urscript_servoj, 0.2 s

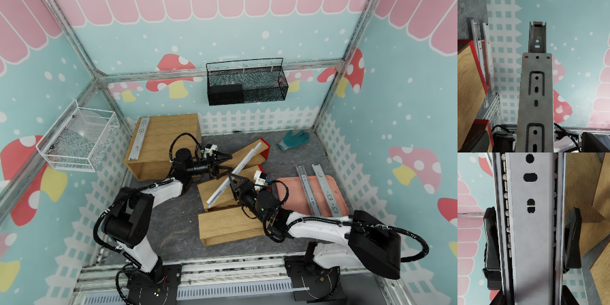R joints 56 74 29 46 19 91, 274 -14 236, 81 58 0, -1 1 -100, 41. L joints -24 101 56 45 61 -90, 348 -8 236, 9 -100 -1, 1 -1 100, 78. Camera -104 2 863, 63 -2 -77, -6 -100 -3
servoj([0.9694, 1.2899, 0.4994, 0.7946, 0.3312, 1.5861]) # right
rq_move(143) # right
servoj([-0.4171, 1.7713, 0.9761, 0.7926, 1.0693, -1.5695]) # left
rq_move(39) # left

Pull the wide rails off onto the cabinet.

rq_move(255) # right
servoj([-0.4468, 1.7485, 0.9598, 0.7954, 1.0254, -1.5645]) # left
rq_move(42) # left
